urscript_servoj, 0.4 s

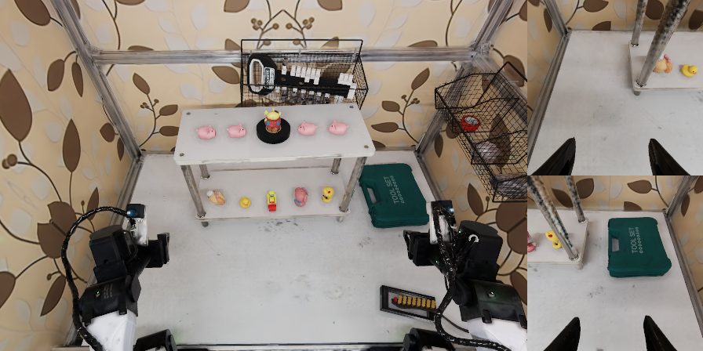R joints -10 37 43 -42 -8 -7, 238 -318 225, 82 2 -57, 2 -100 -1, 56. L joints 16 40 42 -41 13 10, 246 336 216, 81 0 -59, 0 -100 0, 65. Camera -117 51 882, 64 1 -77, -1 -100 -2
servoj([-0.1716, 0.6438, 0.7547, -0.7281, -0.1449, -0.1237]) # right
rq_move(102) # right
servoj([0.2759, 0.6923, 0.7274, -0.7100, 0.2271, 0.1753]) # left
rq_move(77) # left

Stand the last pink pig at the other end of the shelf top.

servoj([-0.1766, 0.6559, 0.7447, -0.7126, -0.1284, -0.1244]) # right
rq_move(99) # right
rq_move(78) # left
